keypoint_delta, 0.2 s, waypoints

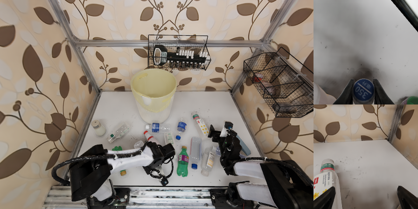R 376 698 388, 19 23 96, 98 -3 -19, 93. L -32 773 199, -10 99 11, -81 -2 -58, 28. Camera 802, 0 77 63, 100 0 0

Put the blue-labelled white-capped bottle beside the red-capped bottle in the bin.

L488391515543504521496499494
